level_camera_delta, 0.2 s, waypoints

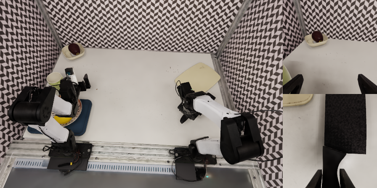R 281 795 400, 27 93 24, 71 -2 -71, 27. L -337 722 580, -10 18 98, 99 -3 11, 88. Camera 844, 2 84 55, 100 -3 0

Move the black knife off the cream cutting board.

R515503491506508496473 L500500500
